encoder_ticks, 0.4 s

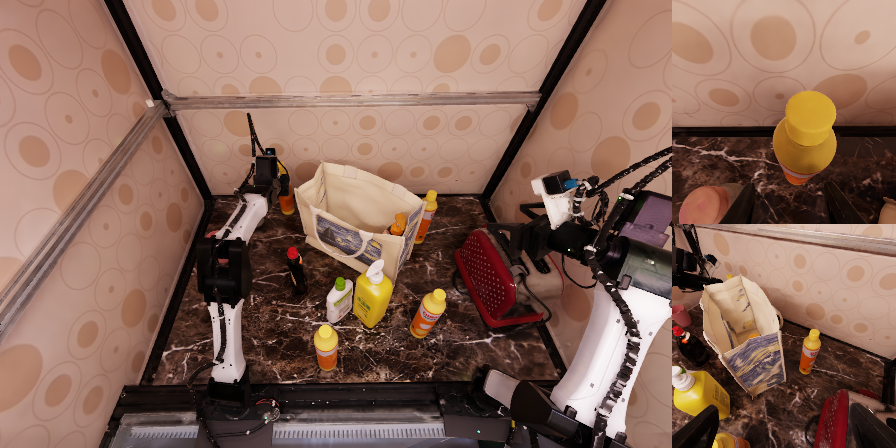R joints -24 66 102 -76 -51 -34, 254 -296 433, 80 45 -41, 49 -87 0, 95. L joints -8 125 112 -20 -8 -3, 626 256 200, 84 4 -55, 3 -100 -3, 51. Camera -129 60 881, 64 -1 -77, -1 -100 0
1770,2801,3208,1185,1464,1661,95,1960,3475,3324,1821,1960,2010,51

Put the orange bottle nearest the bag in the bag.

1770,2801,3208,1185,1464,1661,95,1953,3456,3325,1909,1976,2016,51
